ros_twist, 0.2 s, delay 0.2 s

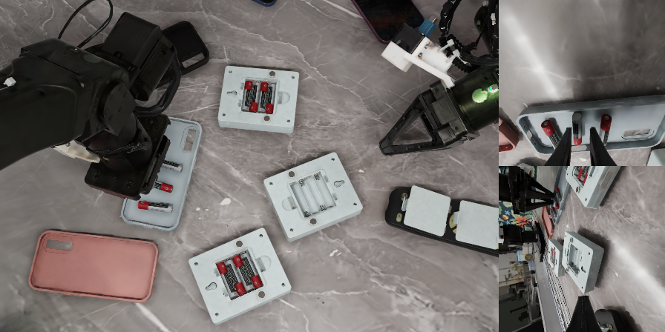R 282 -132 72, -27 80 -53, 33 -44 -84, 0. L 261 164 28, 0 -8 -100, 95 -31 3, 20. Camera 11 13 723, 35 3 -94, 1 -100 -3

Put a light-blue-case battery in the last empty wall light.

right_twist: {linear: {x: 0.000, y: 0.000, z: 0.000}, angular: {x: 0.00, y: 0.00, z: 0.00}}
right_gripper: {position: 0.000}
left_twist: {linear: {x: -0.007, y: 0.006, z: -0.025}, angular: {x: 0.05, y: 0.09, z: 0.00}}
left_gripper: {position: 0.019}
